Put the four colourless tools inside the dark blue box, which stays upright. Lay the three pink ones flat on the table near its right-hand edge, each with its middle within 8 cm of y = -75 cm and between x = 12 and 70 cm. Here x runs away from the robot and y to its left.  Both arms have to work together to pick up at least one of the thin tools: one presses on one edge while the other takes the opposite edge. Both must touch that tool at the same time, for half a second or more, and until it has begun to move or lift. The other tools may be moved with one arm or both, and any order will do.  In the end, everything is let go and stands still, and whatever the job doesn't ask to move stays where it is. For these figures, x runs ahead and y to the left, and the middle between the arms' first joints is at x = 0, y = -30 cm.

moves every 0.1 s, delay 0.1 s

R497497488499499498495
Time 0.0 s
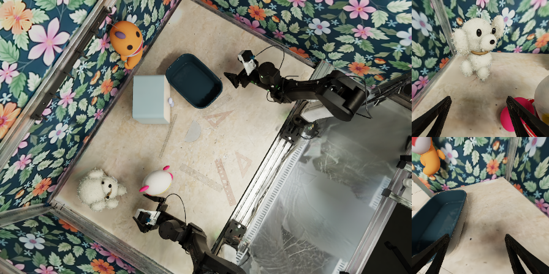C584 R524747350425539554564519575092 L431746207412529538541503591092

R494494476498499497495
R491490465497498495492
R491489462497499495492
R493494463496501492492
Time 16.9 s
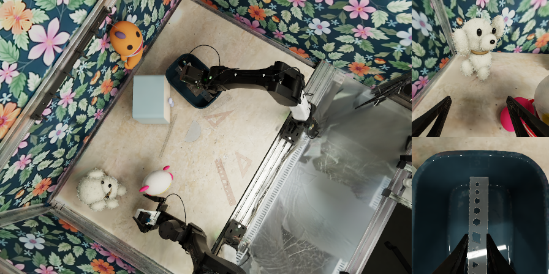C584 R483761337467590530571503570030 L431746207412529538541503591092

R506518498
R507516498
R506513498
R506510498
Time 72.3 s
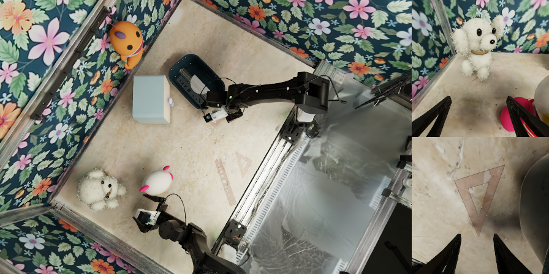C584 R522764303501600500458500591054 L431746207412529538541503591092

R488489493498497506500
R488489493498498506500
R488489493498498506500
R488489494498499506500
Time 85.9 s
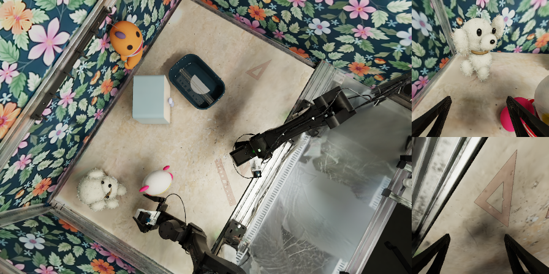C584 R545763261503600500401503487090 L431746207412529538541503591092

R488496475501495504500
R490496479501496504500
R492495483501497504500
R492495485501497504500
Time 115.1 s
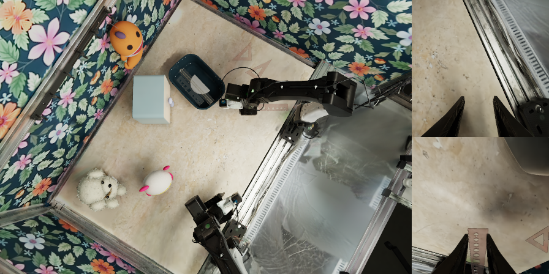C584 R542760310501600501494499600030 L520754212547581536559501420049

R531503525498468499500
R531503525498468499500
R531503523498468498500
R522503514498475499500
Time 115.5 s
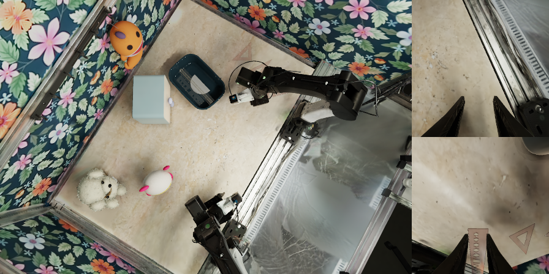C584 R551760320500600502470499595030 L520754212547580536559501420049

R519505511498476499500
R519508510497477498500
R518509509497481498500
R512512506498486499500
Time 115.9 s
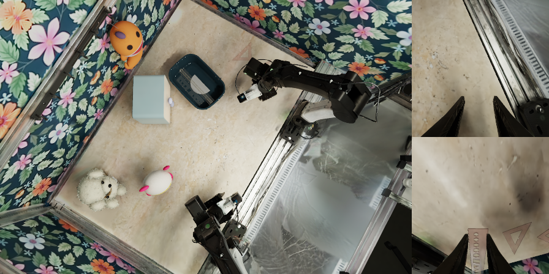C584 R557761325502600501453500588030 L520754213547580536559501420049

R506515501498490500500
R504517500498494500500
R502514499498496500500
R501513498498498500500
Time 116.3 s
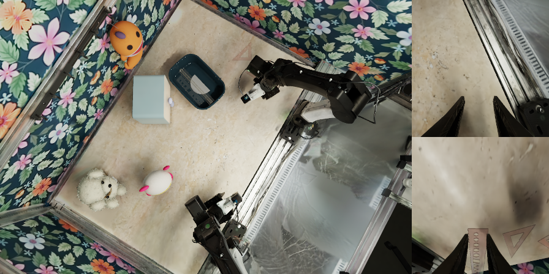C584 R559764326501600502447499584030 L520754213547580536559501420049

R501513498498498499500
R502515497497499499500
R502516497497499499500
R502515497497499499500
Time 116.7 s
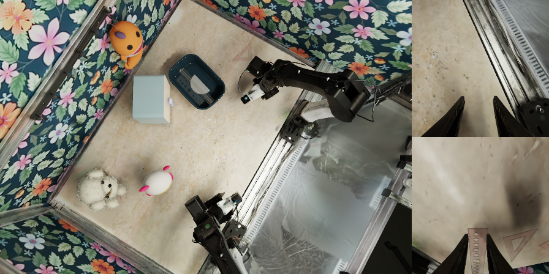C584 R559767327500600502446499584030 L520754213547580536559501420049

R502512497
R502509497
R503507496
R503507496497500499500
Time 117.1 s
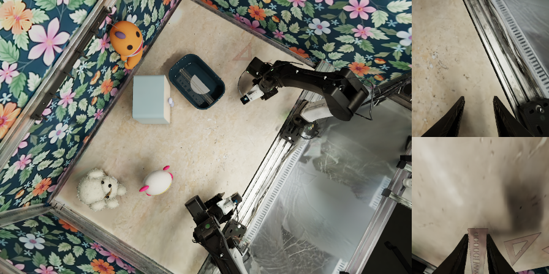C584 R558768327500600502445498584030 L520754213547580536559501420049

R504507495497500498500
R503505496497500499516
R501503497498500499516
R500501498499500500511
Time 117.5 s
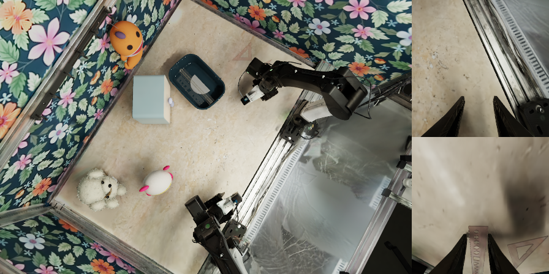C584 R559769326501600500445500584045 L520754213547580536559501420049

hold
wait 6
R500489500
R500479500
R500467500
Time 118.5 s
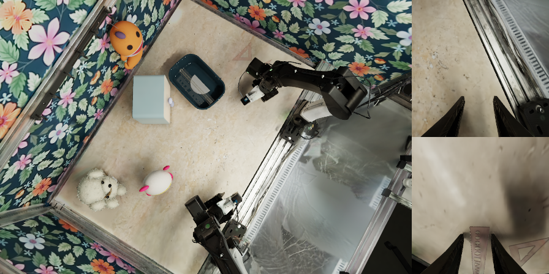C584 R560769325502600499445502584045 L520754213547580536559501420049

R498457502
R499455501
R503456498
R505459496
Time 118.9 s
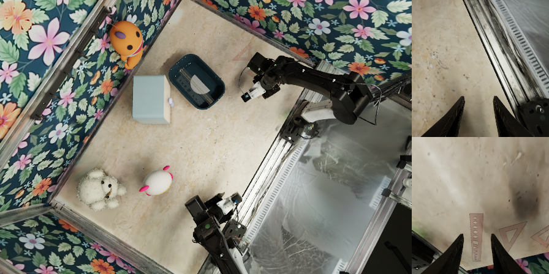C584 R558757327500600501445499584045 L520754213547580536559501420049

R506461495
R506472495
R505483496
R505491497
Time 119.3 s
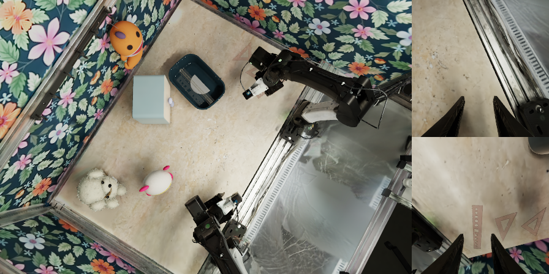C584 R559749326501600500445501584045 L520754213547580536559501420049

R502492499
R500492500
R499492501
R498493501
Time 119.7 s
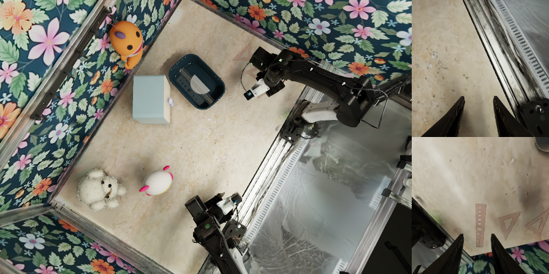C584 R559748326502600499446502584045 L520754213547580536559501420049

R499496501
R499498500
hold
hold
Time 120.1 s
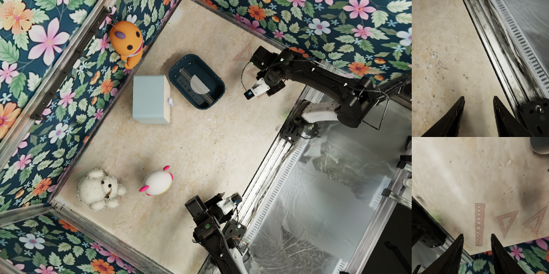C584 R559747326502600500445501584045 L520754213547580536559501420049

hold
hold
hold
hold
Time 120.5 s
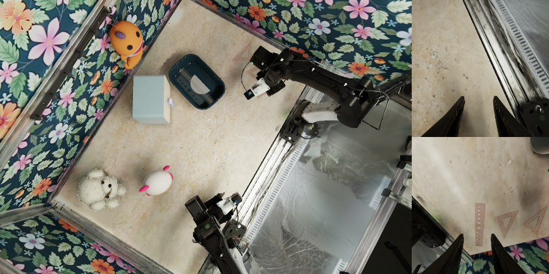C584 R559747326502600500445501584045 L520754213547580536559501420049

hold
hold
hold
hold
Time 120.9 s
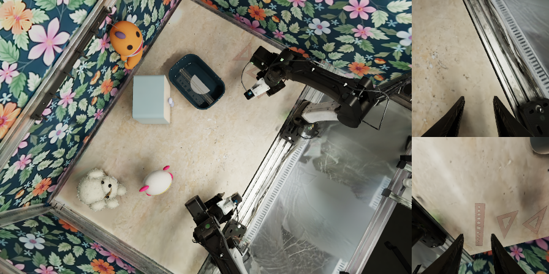C584 R559747326502600500445501584045 L520754213547580536559501420049

hold
hold
hold
hold
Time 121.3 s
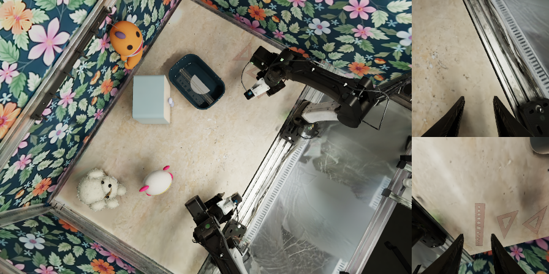C584 R559747326502600500446501584045 L520754213547580536559501420049

done
